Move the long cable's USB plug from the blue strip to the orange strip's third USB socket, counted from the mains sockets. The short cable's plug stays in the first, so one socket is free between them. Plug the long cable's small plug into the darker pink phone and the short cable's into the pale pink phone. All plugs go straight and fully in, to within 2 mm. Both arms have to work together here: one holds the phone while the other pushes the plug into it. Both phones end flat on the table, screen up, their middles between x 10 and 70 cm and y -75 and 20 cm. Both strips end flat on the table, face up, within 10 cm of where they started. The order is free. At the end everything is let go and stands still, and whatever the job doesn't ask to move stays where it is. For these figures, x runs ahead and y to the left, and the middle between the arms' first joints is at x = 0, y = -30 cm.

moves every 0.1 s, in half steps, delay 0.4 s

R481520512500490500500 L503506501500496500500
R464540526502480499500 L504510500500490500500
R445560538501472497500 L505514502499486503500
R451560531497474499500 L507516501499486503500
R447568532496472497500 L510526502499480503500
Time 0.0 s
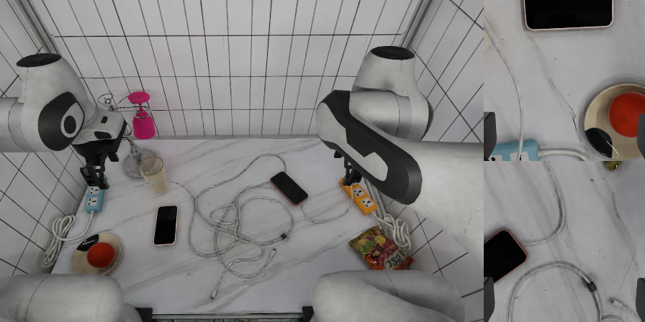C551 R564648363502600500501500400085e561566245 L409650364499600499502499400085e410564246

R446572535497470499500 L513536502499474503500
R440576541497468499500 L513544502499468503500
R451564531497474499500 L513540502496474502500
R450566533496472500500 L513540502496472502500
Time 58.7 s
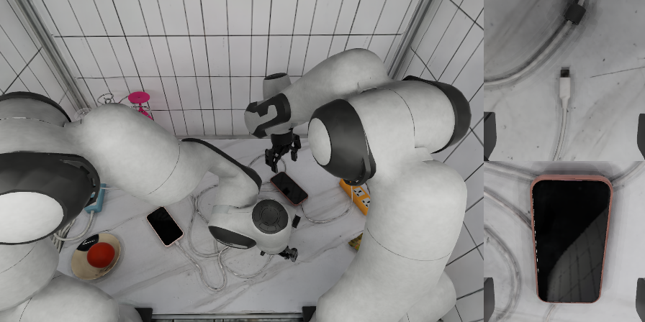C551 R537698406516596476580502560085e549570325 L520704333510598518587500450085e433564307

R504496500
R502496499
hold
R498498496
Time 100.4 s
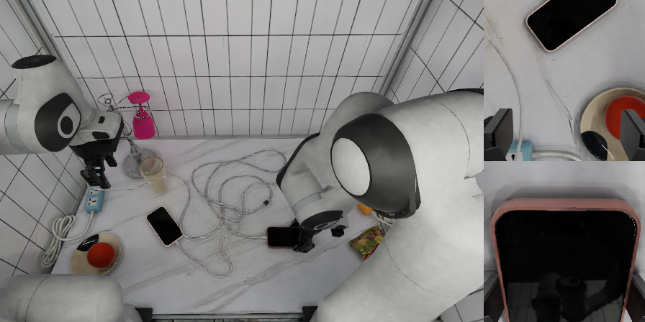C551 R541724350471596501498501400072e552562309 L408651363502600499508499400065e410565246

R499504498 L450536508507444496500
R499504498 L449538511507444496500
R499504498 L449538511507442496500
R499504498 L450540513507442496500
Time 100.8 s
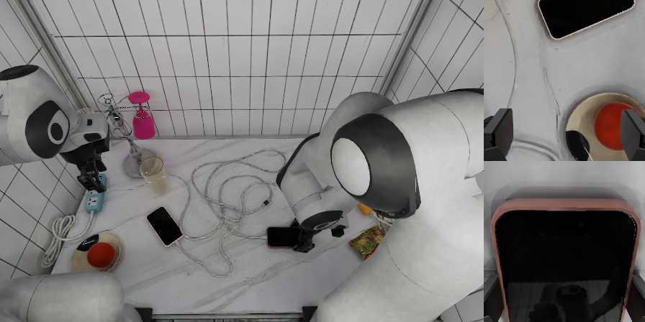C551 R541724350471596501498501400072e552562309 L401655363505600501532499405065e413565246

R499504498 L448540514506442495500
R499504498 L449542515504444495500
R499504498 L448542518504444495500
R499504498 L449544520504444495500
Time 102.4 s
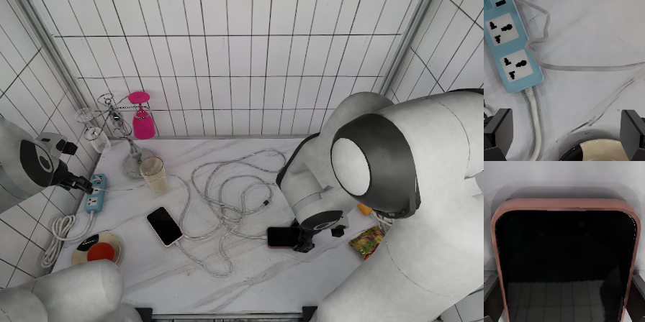C551 R541724350471596501498501400072e552562309 L373677370504598521598500481065e415558266

R499504498 L466532534501474502500
R499504498 L471528531501478502500
R499504498 L475526529501482502500
R499504498 L475524526502484504500
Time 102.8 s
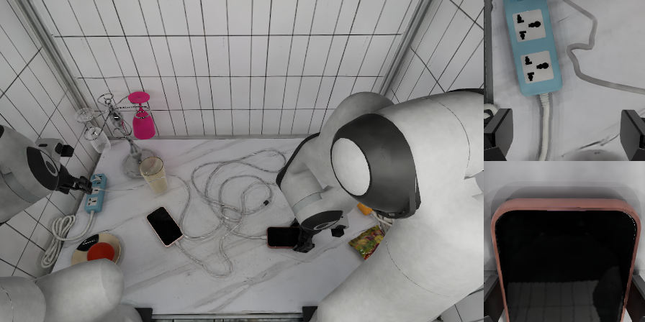C551 R541724350471596501498501400072e552562309 L368684373501597524600499498065e411557275

R499504498 L475522526502484504500
R499504498 L475522525502484504500
R499504498 L478520523501486502500
R499504498 L482516521501488502500
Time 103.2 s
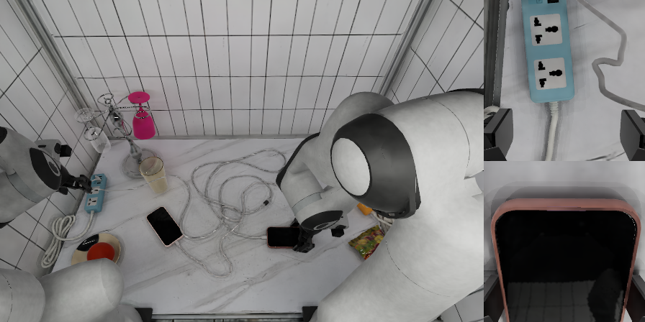C551 R541724350471596501498501400072e552562309 L365686375499597524600499507065e409556280

R499504498 L487514518501492502500
R499504498 L489510517501494502500
R499504498 L490508516
R499504498 L490508516
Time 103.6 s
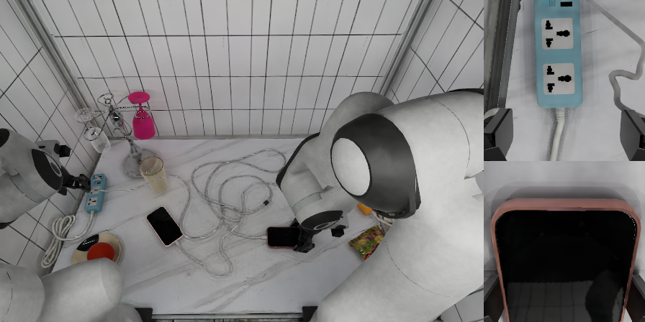C551 R541724350471596501498501400072e552562309 L363688376498597524599499512065e408556284

R499504498 L492508515
R499504498 L494508510
R499504498 L497506506
R499504498
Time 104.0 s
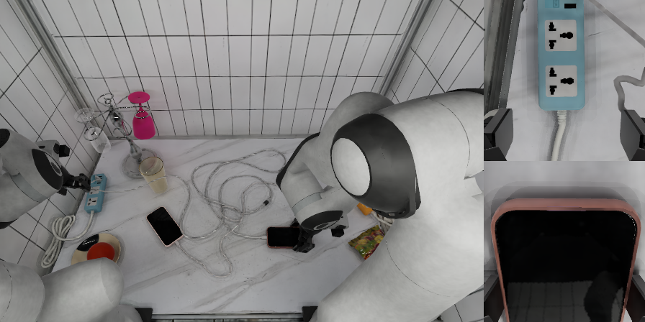C551 R541724350471596501498501400072e552562309 L362689377497597525599499514065e407556285

R499504498
R499504498 L501496497
R499504498 L501496497
R499504498 L501496497
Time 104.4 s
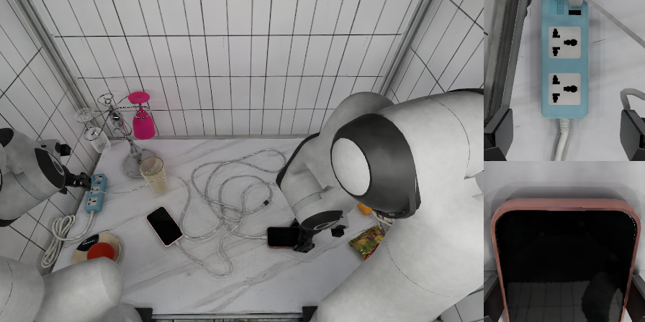C551 R541724350471596501498501400072e552562309 L361690379497597525599500515065e406557288

R499504498 L501496497
R499504498 L501496497
R499504498 L501496497
R499504498 L501496497
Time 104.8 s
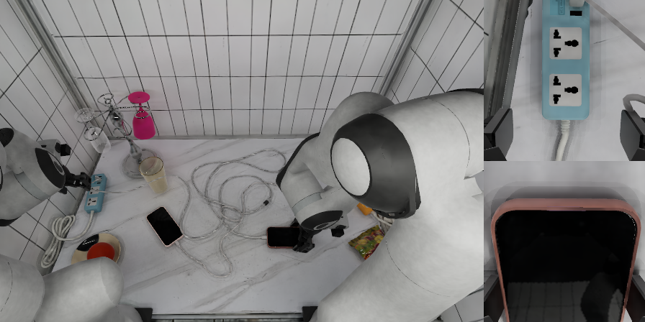C551 R541724350471596501498501400072e552562309 L361690379496597525599500515065e406557288

R499504498 L501496497
R499504498 L501496497
R499504498 L503496496
R499504498 L503498496
R499504498 L503500496
R499504498 L502502495
R499504498 L503502494
R499504498 L502502495
R499504498
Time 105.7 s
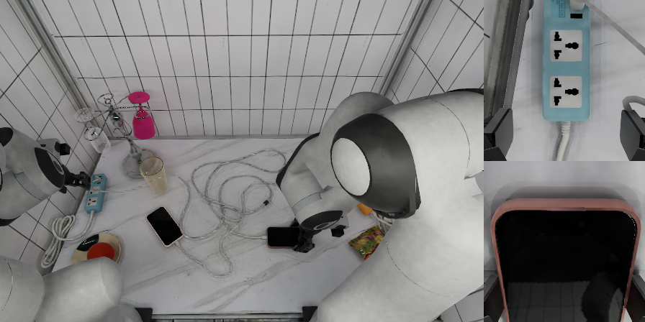C551 R541724350471596501498501400072e552562309 L361689379496597525599500515065e406557288

R499504498
R499504498
R499504498
R499504498498500501514 L488494499
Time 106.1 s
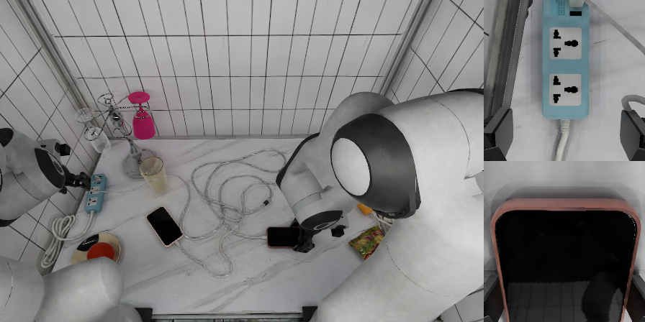C551 R541724350471596501498501400072e552562309 L361690378496597525599500515065e407557288

R499504498498500501513 L478490496
R499504498498500501513 L474512502
R499504498498500501507 L476536510
R499494498 L483560520
R499482498 L490582532
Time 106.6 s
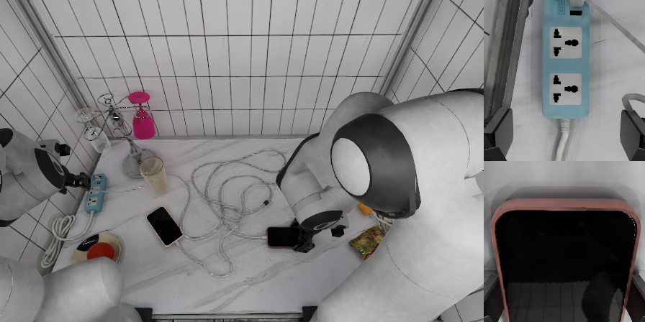C551 R541724350471596501498501400075e552562309 L361690378496597525599500516065e407557288

R498464501 L496596540
R495448503 L498604544
R488440511 L499604546
R482436514 L502604546
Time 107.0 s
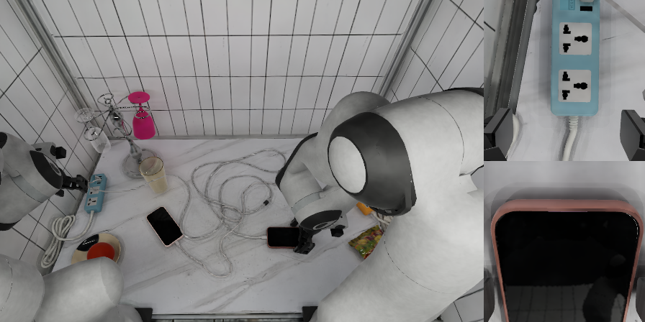C551 R541725350471596501498500400085e551562310 L359692377497597526599499517065e405557290

R477438517502504504500 L499604546
R476442515502504504500 L496602543
R480456504 L489582535
R479458502 L485570533
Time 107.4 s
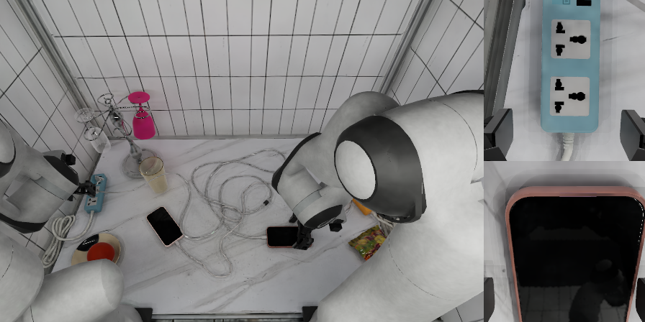C551 R539721353472596499500499400085e553561307 L360703380498597526599498517065e401560303

R479460502 L485558531
R481464499 L487546527
R481464503 L490534523
R484466504 L491526518
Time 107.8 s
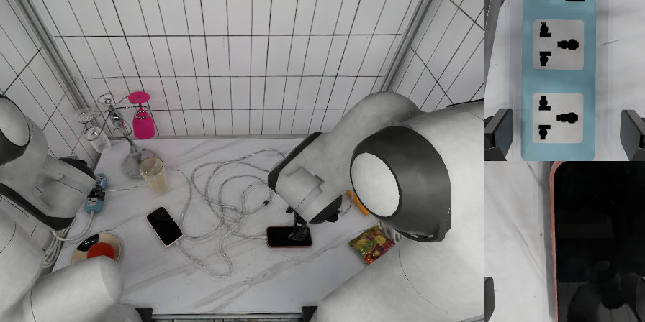C551 R536715358472596501499501400085e555559301 L362714383497597525599499516065e396565316

R484468504 L492520515
R487470505 L492518515
R489474501 L494516514
R492474502 L495516512
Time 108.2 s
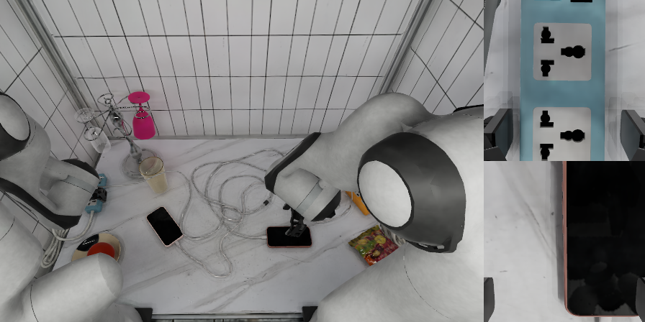C551 R534712360472596501499501400085e556558298 L361719385498597524599498516065e392568320

R492474502 L496514509
R492474502 L496508505
R496476500 L496502502
R498478496
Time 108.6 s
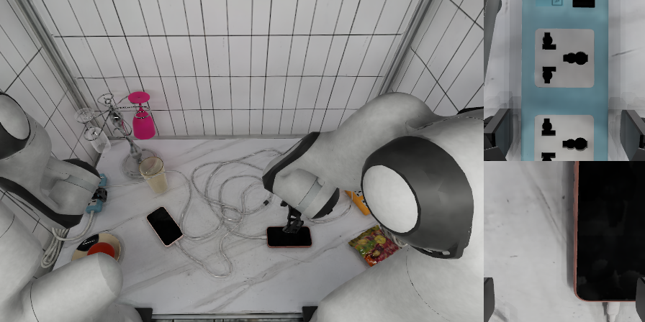C551 R532711361472596502499501400085e556558297 L360719386497597525599499515065e391569321

R501482493 L502494499
R503482492 L502494499
R504484491 L501496497
R504484491 L501496497
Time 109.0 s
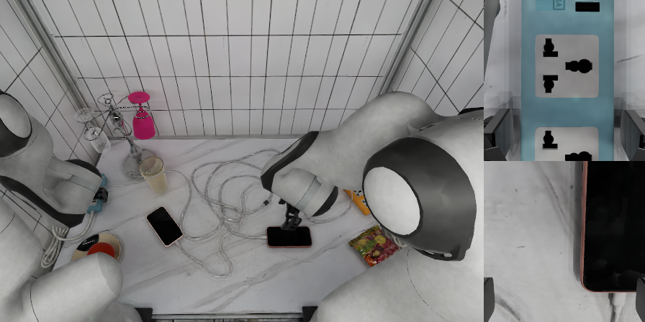C551 R530709363472596502499501400085e556558296 L360722387497597525599500515065e390571324

R505484493 L501496497
R505488493 L501496497
R504494491 L501496497
R503500489 L501496497
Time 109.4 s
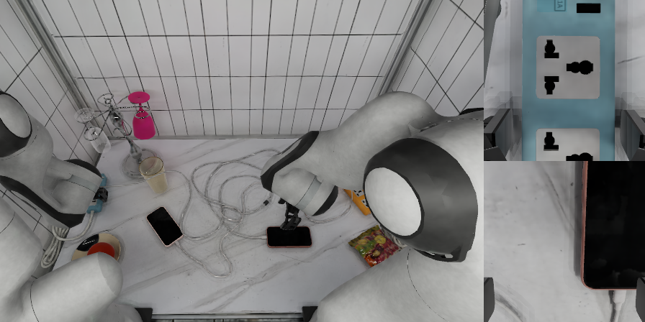C551 R530709363472596501499501400085e557558296 L360722387497597525599500515065e390571324

R503502492 L501496497
R500504496 L501496497
L503496496
L503496496
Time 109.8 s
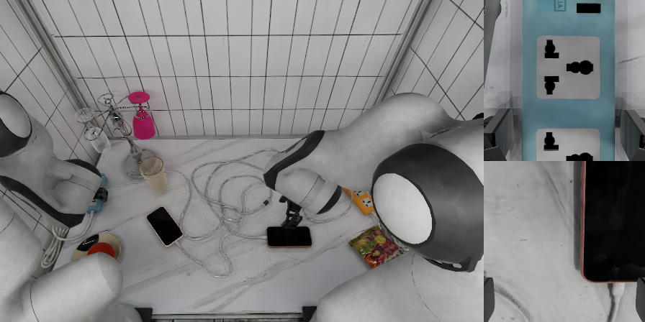C551 R530707363470595501498500400085e558558293 L360722387497597525599500515065e390571324

R500502504 L503498496
R500502504 L503498496
R500502504
R500502504
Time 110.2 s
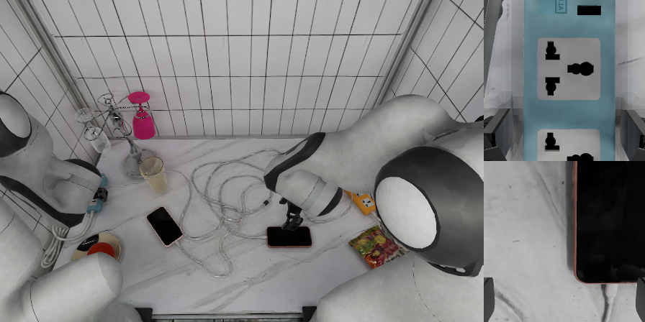C551 R530707362470596501498500400085e558557292 L360721387496597525599500515065e390571323

R500502504
R500502504
R500502504
R500502504
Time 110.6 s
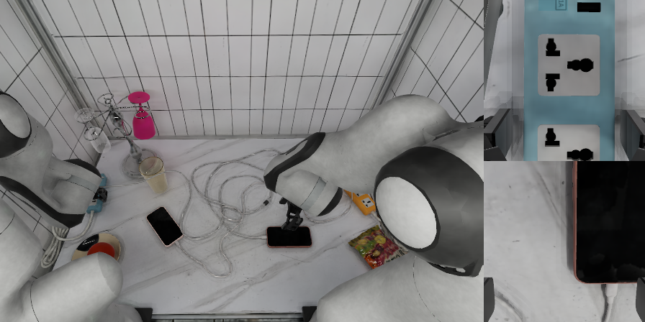C551 R530707362470596501498500400085e558557292 L360721387496597525599500515065e390571323

R500502504
R500502504
R500502504
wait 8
R484492504500498500460 L498500501500498500460
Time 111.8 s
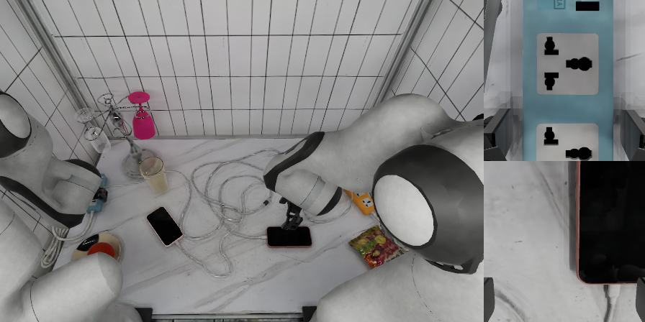C551 R530707362471596501498500400085e558557293 L360721386496597525599500515065e390570323

R471486509501494502460 L498500501500498500460
R445474515499490503461 L498500501500498500460
R424464519498486501469 L498500501501498502460
R431466514496488502478 L500502500500500500460
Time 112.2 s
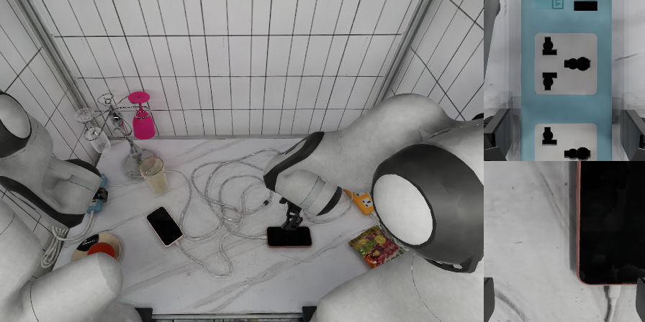C551 R531707362471596501498500400083e558558293 L360721386497597525599500515064e390570323

R423464513496488502487 L498502501501500502460
R423462513496488502500 L498502501501500502460
R437468508495490503500
R430464512495488503500 L501486502
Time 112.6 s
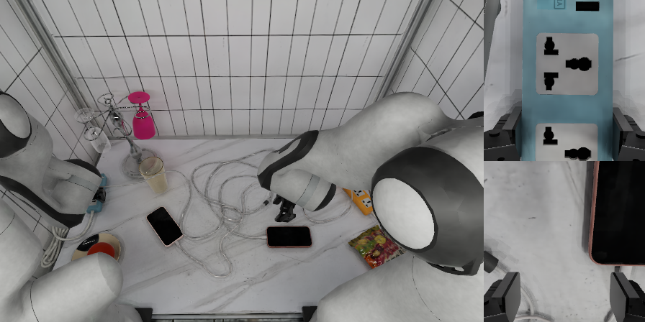C551 R524704366471596501502502400050e557558293 L360721386497597525599500515047e390570323

R426462514495486503500 L503470501
R438470510496488502500 L503468501
R431468514496488500500 L516444496500504500490
R426468514496486500500 L527426488500508500490
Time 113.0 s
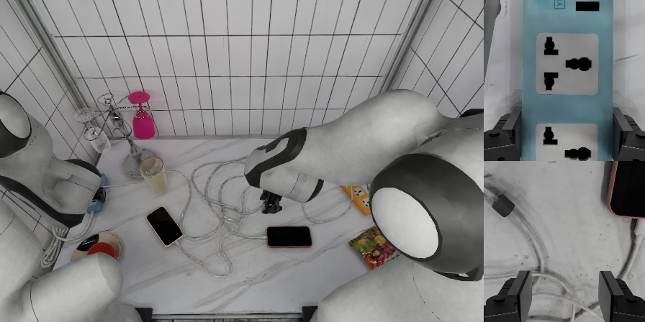C551 R515700368471596500507502400042e556558292 L360721387497597525599500515047e390570323

R438472510494488501500 L528428485499508498490
R431470514494488501500 L549438469501520497490
R426470514494486501500 L570452457501532497490
R439474512496488500500 L563468456499532498490
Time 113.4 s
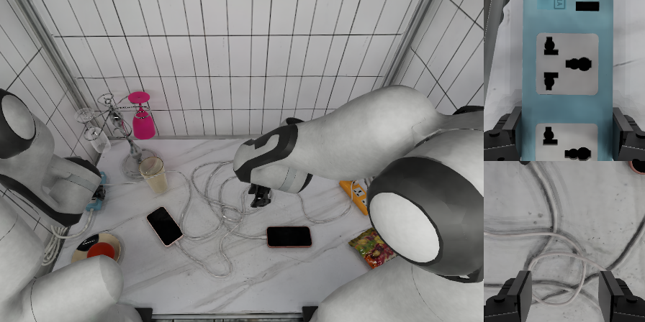C551 R505694372470595498514502401042e555558293 L360718387496597525599501515047e394569321

R430474512496486500500 L569474450500538500490
R422474511495486498500 L573478450502542499490
R434478508495488498500 L562480458502536499490
R426476510495486498500 L562482458502538499490
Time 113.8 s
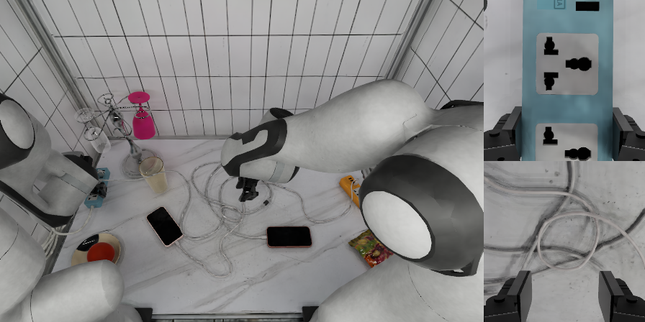C551 R495690375469595496520502402042e553558295 L367711385498597525600500506047e400564313

R421476510495484498500 L561482457502542499490
R436480507495488498500 L551484464502536499490
R427480507496486500500 L553484463502540499490
R422482507496484500500 L556484464504544500490
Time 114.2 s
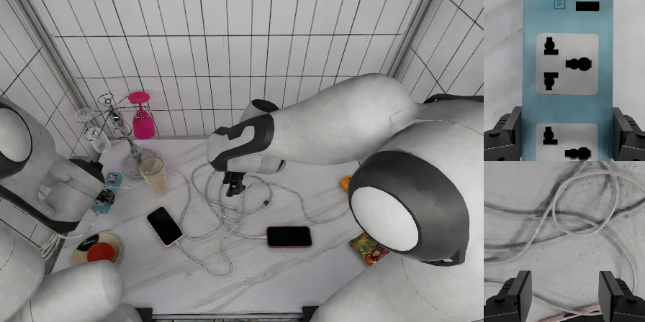C551 R484686377470595494526502403042e550559298 L376709379503597524599500489047e403561307

R435484505495486498500 L548486470504538500490
R425484503495486498500 L548486470504540498490
R419486504495484498500 L548486470504542498490
R431488502495486498500 L540488477504536498490
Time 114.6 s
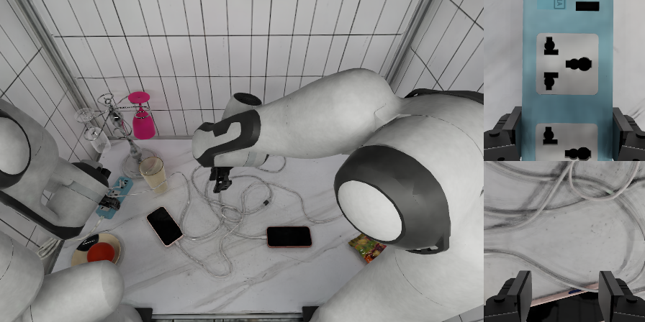C551 R474684378470595492532502405042e547560302 L384709374507597523596499471047e406559303

R424490502495484498500 L538488478502538499490
R419490500495484498500 L538488478502542499490
R432490500496486497500 L531488481502538499490
R423492500496486497500 L529488482503542501490
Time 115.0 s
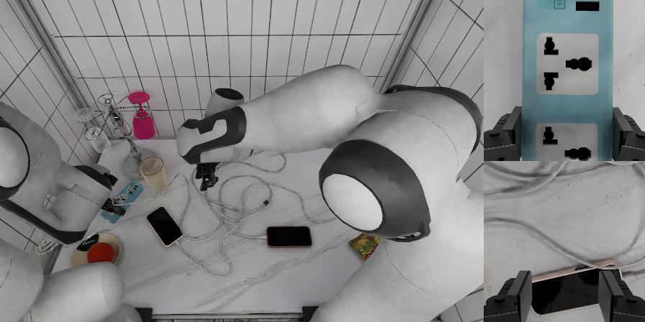C551 R463682379470595489539502408042e544562306 L390709370512597521588499453047e408558299

R418492498496484497500 L526488482503544501490
R431492498496486497500 L521490484503538501490
R425492499495484498500 L518490486500534500490
R420492499495484498500 L516490487500530500490
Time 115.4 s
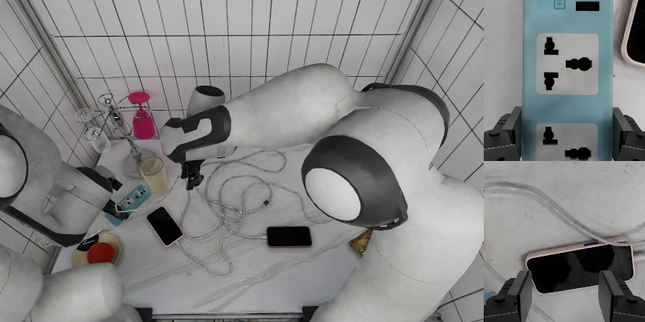C551 R452682379471595487545502411042e539565310 L394708367516597519579499439048e410558296

R431492502496486497500 L512492489500526500490
R433492501496488497500 L507492492502518499490
R439492500496488497500 L503492494502512499490
R445490499496488497500 L502492495502508499490
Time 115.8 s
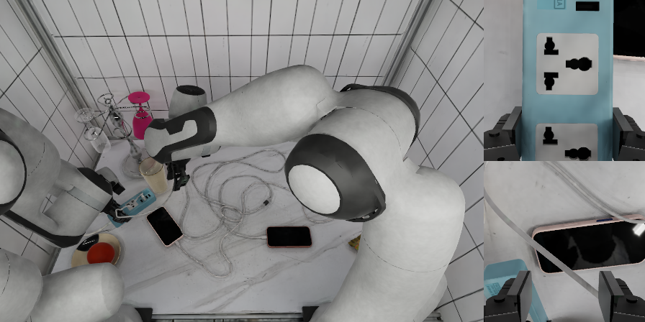C551 R441682379471595485551501414042e535569315 L397708366518597516568499427048e410557295

R453488500497490499500 L502492495502508499490
R462488502499492498500 L502492495502506499490
R469486501498494496500 L502492495
R475486500498494496500 L501494497
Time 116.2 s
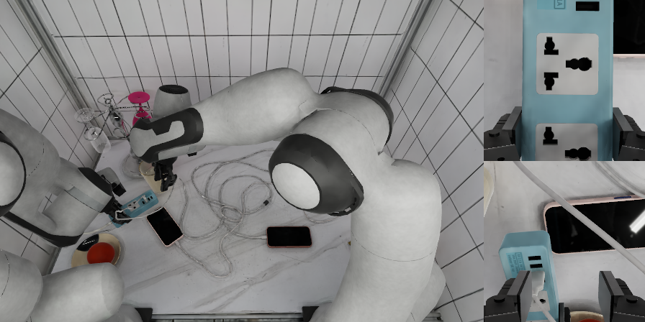C551 R431682378472594482556501417042e530573319 L398708365519597515563499423048e410557294

R477486499498494496500 L501496497
R479486500498494496500
R479486500498494496500
R483486498496496497500
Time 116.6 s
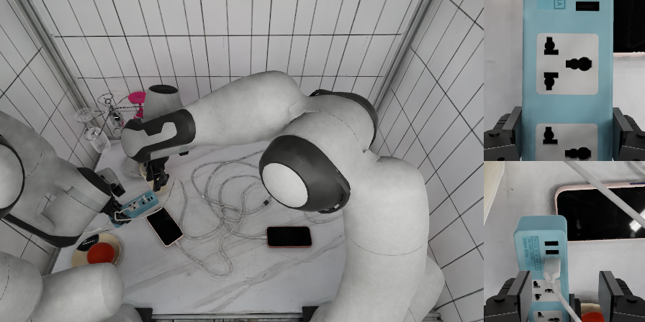C551 R426683378472594482559502419042e527575321 L398708365520597515562500421048e411557293

R488484499
R495484498
R499484498
R501484497
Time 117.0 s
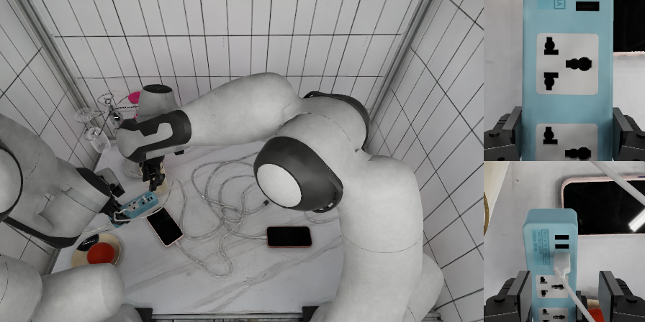C551 R422683379473594481561501421042e525577322 L399707364520597515561500421048e411557291

R501484497
R501484497
R499488498
R502494499
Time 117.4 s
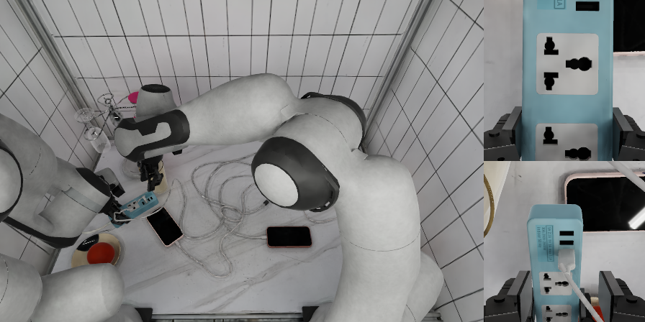C551 R421683379473594480561501421042e525578323 L399707364520597515561500421048e411557291

hold
R504500500
hold
hold
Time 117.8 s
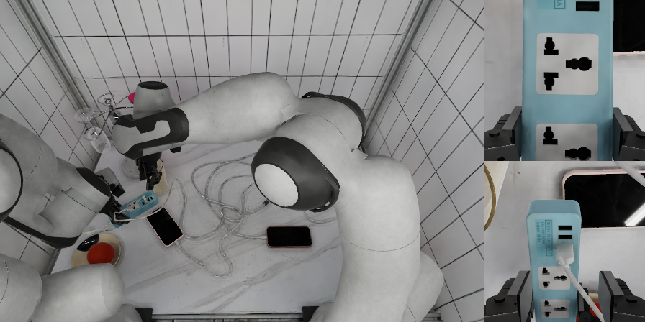C551 R421681378474594479562500421042e525578323 L399707364520597515561500421048e411557291

hold
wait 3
R499512494
R495524491
R489548488
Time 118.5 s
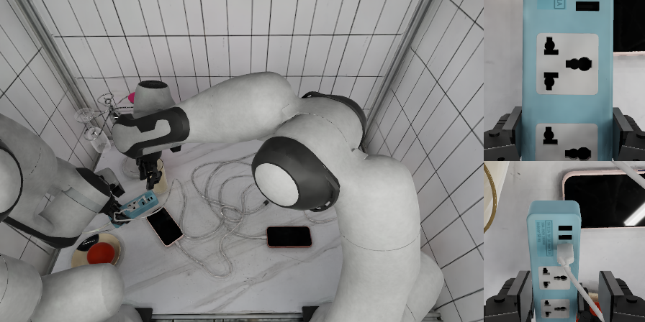C551 R421681379474594479561499421042e525578323 L399707364520597515561500421048e411557292

R484564486 L500500504
R482560491 L500500504
R481558494 L500500504
R480550497
R480544497505502502500
R480538497505502502500
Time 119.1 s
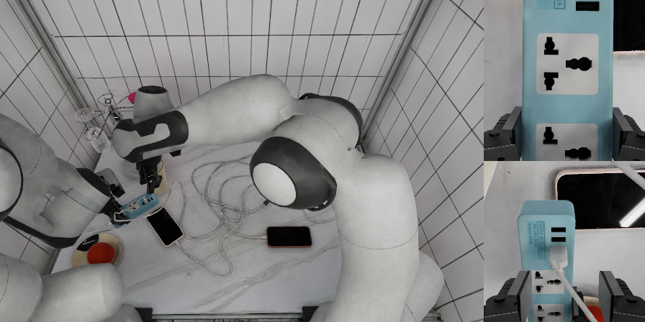C551 R421685376475594477562498422042e524579324 L399707364520597515561500421048e411557292

R483532498506502503500
R484528499506502503500
R485528501505502502500
R487528500
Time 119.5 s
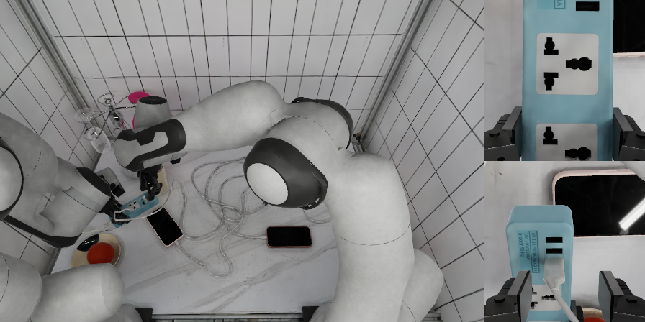C551 R419692375475594477562497422042e522582326 L399707365520597515561500421048e411557292

R487528500505502502500
R485524501505502502500
R486518503505502502500
R488512504505502502500
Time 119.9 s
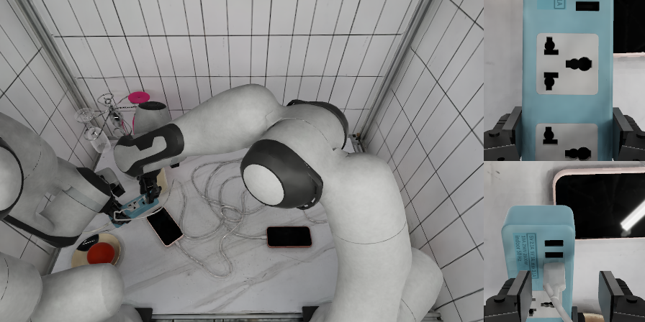C551 R418695374475594477562498422042e520583326 L399707365520597515561500421048e411557292

R489508506505504502500
R490508507506504503500
R490508507506502503500
R493508504
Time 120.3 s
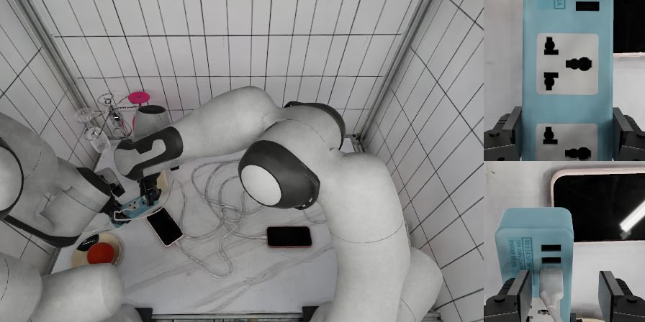C551 R418698373476594477562497422042e520584327 L399707365520597515561500421048e411557292

R498508501
R501506502
R504502503
R504500503
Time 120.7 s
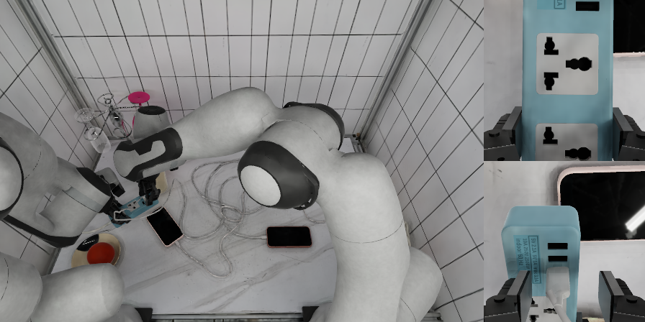C551 R417698374474594479562499421042e519585327 L398707365520597515561500421048e411557292

hold
hold
hold
hold
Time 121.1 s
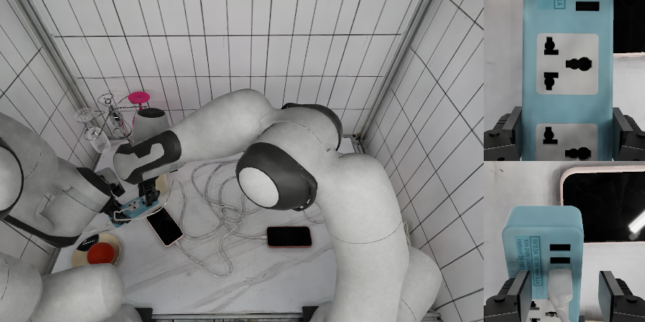C551 R416699374474594480561500421042e519585326 L399707365520597515561500421048e411557292

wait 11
R500496500498500501460
R498498501498500501460
R498498501498500501463
R499500503499500498471
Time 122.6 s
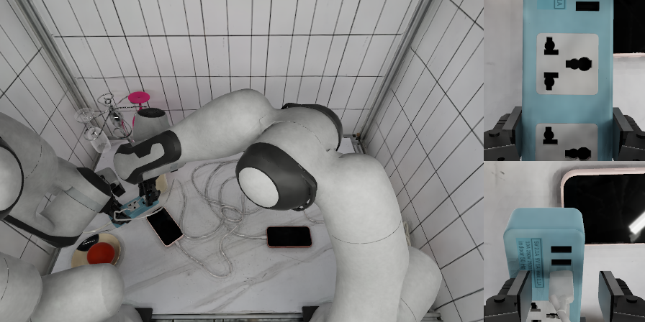C551 R416699374474595480561500421042e519585326 L399707365520597515561500421048e411557292

R499500503499500498480
R500500500499500498486
R500500500499500498486
R500500500499500498486
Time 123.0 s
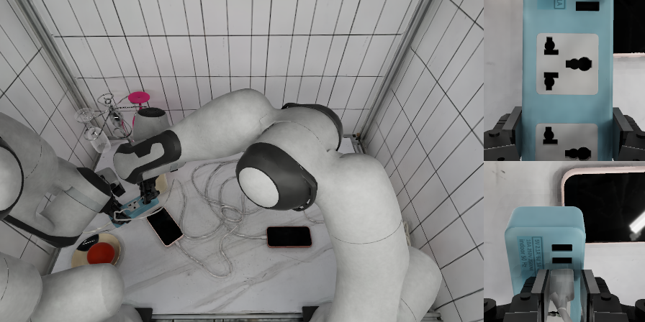C551 R416699375474594480561501421017e519585326 L399707365520597515561500421048e411557292

R500488500
R500474500
R500462500
R499452498
R499442498
R498432496
R498428496 L496502497
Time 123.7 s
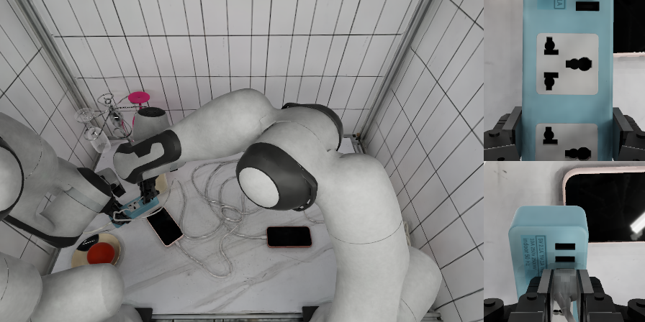C551 R416698375474594481561501421014e519585326 L399707365520597515561500421048e411557292

R499424494 L497504495
R499436494 L496506493
R498460496 L495504496
R498486496 L496502497
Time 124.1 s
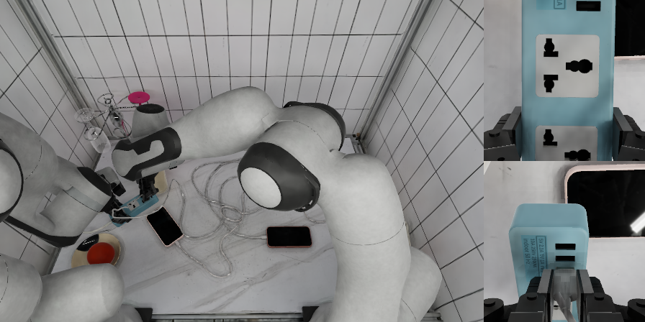C551 R416695375474594481562501421014e520583325 L399706365520597516561501421047e411557292

hold
R499508498
R499506498
R497506499
